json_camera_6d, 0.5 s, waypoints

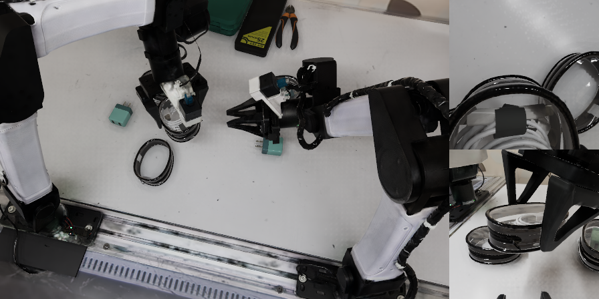R 18 -63 685, -99 7 12, -1 -89 45, 20. L -94 -71 688, 10 73 68, -88 37 -28, 78. Camera 698, 0 -43 -90
{"right": {"position": [0.018, -0.063, 0.685], "rotation": [-0.142, -0.449, -0.882, -0.009, -0.890, 0.455], "gripper": 0.020}, "left": {"position": [-0.094, -0.071, 0.688], "rotation": [0.455, 0.571, -0.683, -0.885, 0.374, -0.278], "gripper": 0.078}}

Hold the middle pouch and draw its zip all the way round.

{"right": {"position": [0.085, -0.068, 0.674], "rotation": [-0.152, -0.508, -0.848, 0.254, -0.849, 0.463], "gripper": 0.060}, "left": {"position": [-0.049, -0.045, 0.687], "rotation": [0.502, 0.606, -0.617, -0.864, 0.321, -0.388], "gripper": 0.067}}
